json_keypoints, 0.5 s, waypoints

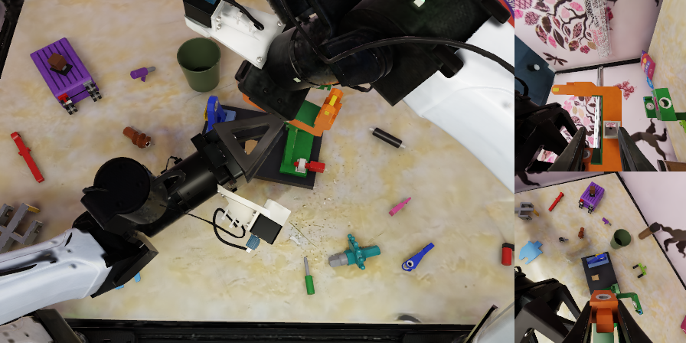R 304 22 302, 41 44 -80, 87 -45 20, 28. L 258 1 255, 54 -82 16, 25 -2 -97, 38. Camera -2 12 712, 41 1 -91, 1 -100 -1
{"right": {"points": [255.0, -31.0, 398.1, 283.3, 33.1, 297.8, 325.1, 11.6, 307.2]}, "left": {"points": [192.6, 100.3, 235.9, 265.1, 0.8, 226.7, 250.6, 1.9, 282.8]}}

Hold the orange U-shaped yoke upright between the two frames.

{"right": {"points": [255.2, -31.1, 397.4, 296.0, 27.4, 300.4, 313.4, 18.5, 304.4]}, "left": {"points": [188.7, 109.1, 226.4, 260.1, 9.4, 212.9, 247.5, 9.2, 268.6]}}
